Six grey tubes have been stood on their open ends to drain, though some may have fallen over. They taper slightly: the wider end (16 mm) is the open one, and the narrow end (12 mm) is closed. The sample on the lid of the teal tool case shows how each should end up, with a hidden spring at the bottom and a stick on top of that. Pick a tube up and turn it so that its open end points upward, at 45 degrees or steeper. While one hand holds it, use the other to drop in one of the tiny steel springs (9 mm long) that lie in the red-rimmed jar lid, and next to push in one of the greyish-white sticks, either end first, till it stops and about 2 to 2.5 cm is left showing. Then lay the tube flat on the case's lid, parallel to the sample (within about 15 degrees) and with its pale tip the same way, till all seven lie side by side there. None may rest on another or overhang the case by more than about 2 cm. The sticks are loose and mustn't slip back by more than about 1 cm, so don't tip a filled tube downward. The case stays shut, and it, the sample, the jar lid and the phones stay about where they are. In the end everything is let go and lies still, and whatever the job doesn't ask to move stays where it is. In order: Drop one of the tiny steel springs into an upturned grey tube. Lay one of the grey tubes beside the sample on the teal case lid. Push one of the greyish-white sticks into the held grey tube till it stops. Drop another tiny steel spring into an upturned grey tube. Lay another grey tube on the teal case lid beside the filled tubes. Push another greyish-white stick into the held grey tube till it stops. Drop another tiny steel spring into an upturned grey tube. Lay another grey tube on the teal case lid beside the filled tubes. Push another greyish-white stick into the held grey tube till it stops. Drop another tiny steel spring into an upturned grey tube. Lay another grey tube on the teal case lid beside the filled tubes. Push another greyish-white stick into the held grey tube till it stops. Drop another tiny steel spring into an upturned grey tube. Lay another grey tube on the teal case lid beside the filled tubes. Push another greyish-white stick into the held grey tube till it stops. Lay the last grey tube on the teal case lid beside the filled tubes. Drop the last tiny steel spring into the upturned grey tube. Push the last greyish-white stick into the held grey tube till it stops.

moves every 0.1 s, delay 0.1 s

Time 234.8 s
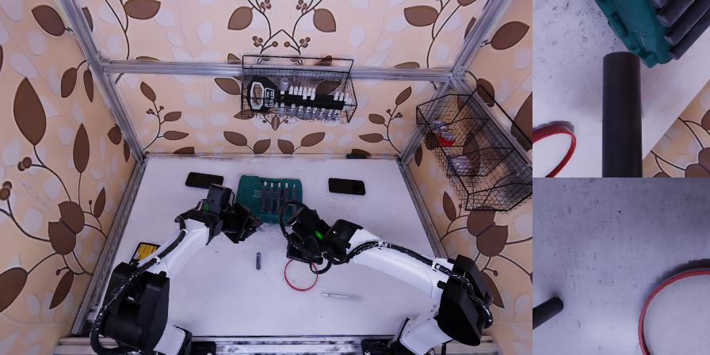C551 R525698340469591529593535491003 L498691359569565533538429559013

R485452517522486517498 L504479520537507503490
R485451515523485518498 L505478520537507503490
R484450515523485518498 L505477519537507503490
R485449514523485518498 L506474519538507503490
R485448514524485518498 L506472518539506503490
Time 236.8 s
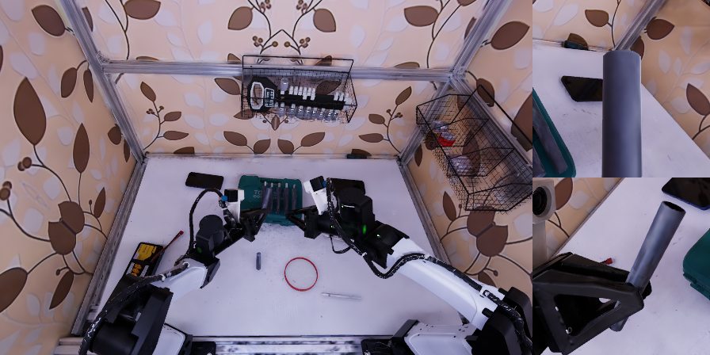C551 R518663352415535540553554566003 L502673363576504565557446437013

R498437493530485518498 L505469493539503504490
R499438491530485517498 L505470490539504504490
R499439489530485516498 L506470488539504503490
R497450493526489513498 L505473488533503502490
R495460496521492511498 L504478490527503502490
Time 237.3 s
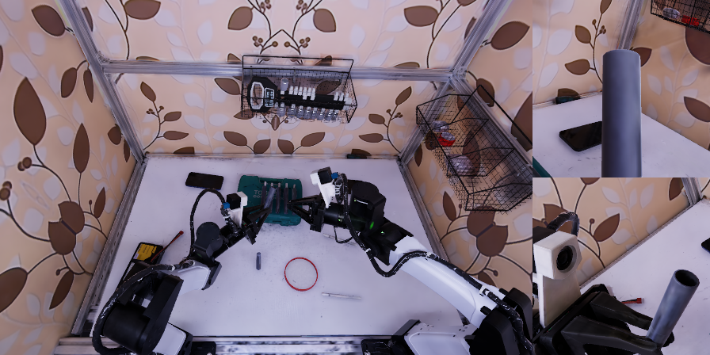C551 R518652353408517535538547580003 L504668361578488561557473422013

R494468500517494509498 L502481491521502501490
R496469501515496508498 L502485493517502501490
R497467502515497508498 L502489495515501501490
R497463502516497508498 L502492496513501501490
R497461502516497508498 L502494497512501501490
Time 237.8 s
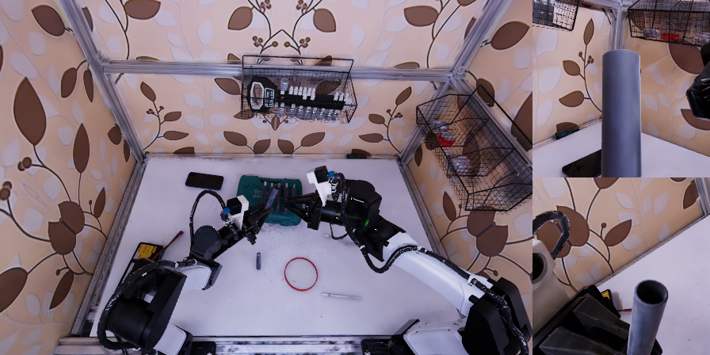C551 R515652354405512530532544584003 L505662359580478556555490417013

R499461500516498508498 L501495497510501500490
R501463498515498508498 L501495498508500500490
R501463496515498507498 L500496499507500500490
R502464496515498507498 L500497499506500500490
R501465496514498507498 L500497499506500500490
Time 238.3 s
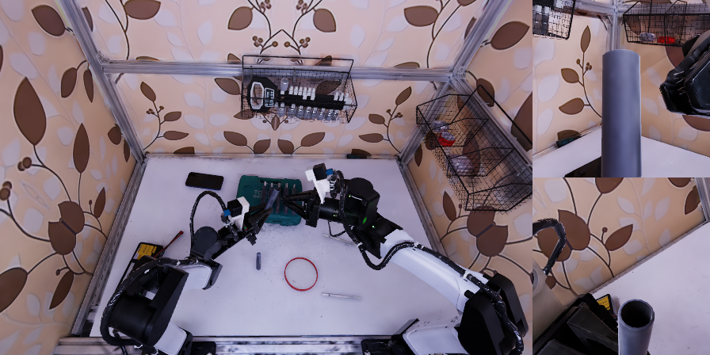C551 R514651356405511529531543585003 L505662358580475554555495416013

R501465496514498507498 L501497499505500500490
R501467496513499507498 L500497499504500500490
R502473497511499506498 L500497500
R502480497508500504498
R502486497505500503498
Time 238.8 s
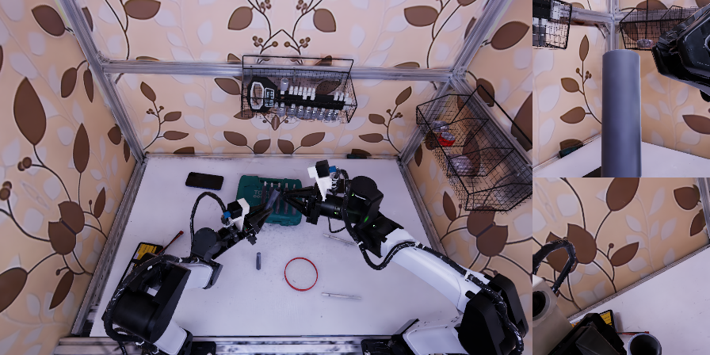C551 R514646356404504529528537589003 L505661358581473552555500416013

R502491498503500501498
R501497499
hold
R500504501
R500504501
